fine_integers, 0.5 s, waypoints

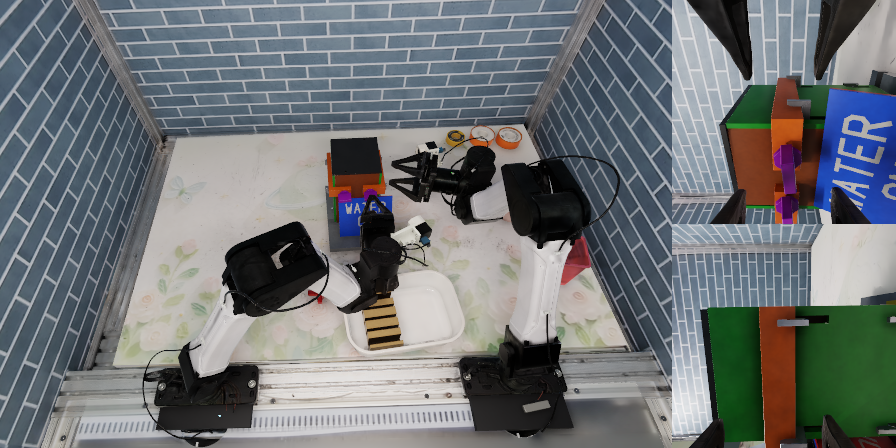R 435 -110 151, 24 97 0, -1 0 -100, 60. L 339 -47 147, 100 4 0, 0 -1 -100, 55. Camera -179 35 836, 57 0 -82, -3 -100 -2
43460,-11003,15060,-15605,1985,-1860,5953,33914,-4684,14667,-12306,11791,-11866,5493

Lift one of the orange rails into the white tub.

43501,-10564,14566,-15633,1888,-1660,6004,33908,-4563,14663,-12341,11739,-11813,5368
